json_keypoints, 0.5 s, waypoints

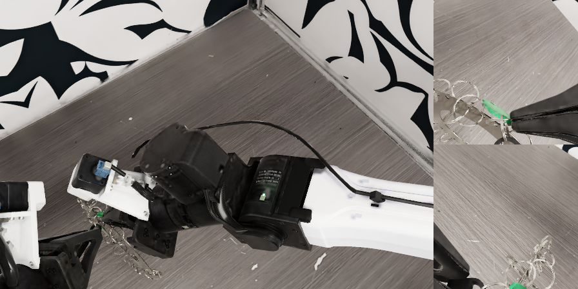R 381 -15 219, 55 60 -58, 73 -69 -2, 2. L 371 26 224, 36 -75 -55, -63 -64 45, 17. Camera 136 -4 753, 41 -30 -86, -59 -81 0
{"right": {"points": [314.6, -87.2, 288.4, 373.0, -7.9, 218.9, 388.8, -22.9, 218.5]}, "left": {"points": [327.7, 115.9, 290.4, 359.7, 14.3, 232.2, 382.7, 37.7, 215.6]}}

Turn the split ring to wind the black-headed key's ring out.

{"right": {"points": [317.2, -88.4, 287.4, 378.4, -11.0, 218.3, 392.7, -25.0, 218.1]}, "left": {"points": [324.1, 116.8, 285.9, 361.6, 20.8, 223.6, 374.6, 34.1, 214.4]}}
